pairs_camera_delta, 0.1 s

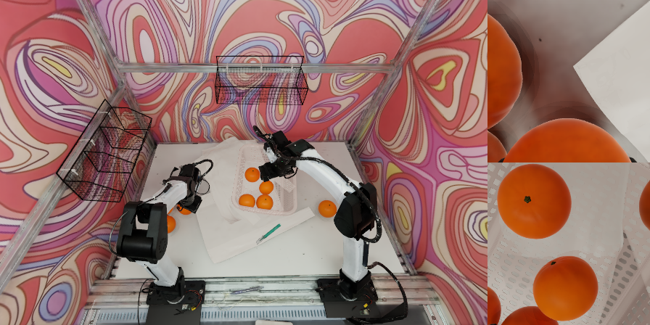R 119 52 888, -21 37 91, 92 -25 31, 86. L -252 188 926, -23 45 86, 90 43 2, 65. Camera 881, 0 -63 -77

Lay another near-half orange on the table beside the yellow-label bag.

R: position x=-3 y=+4 z=+3 rotation rx=-1.2 ry=-0.1 rz=+0.2 grip=+1 | L: position x=+1 y=+5 z=+3 rotation rx=-0.6 ry=+0.7 rz=+0.0 grip=-7
